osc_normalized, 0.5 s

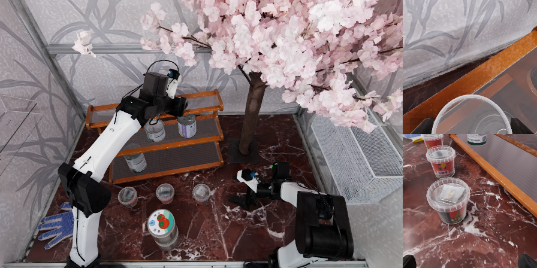R 273 -183 86, 24 89 -38, 96 -27 -2, 92. L 521 28 308, 74 -36 -57, -43 -90 2, 65. Camera -112 -58 887, 63 0 -77, -1 -100 0

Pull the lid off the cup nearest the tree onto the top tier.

[0.000, -0.002, 0.002, -0.001, -0.003, -0.002, -1.00, -0.002, -0.001, -0.011, 0.000, 0.000, 0.000, -0.25]
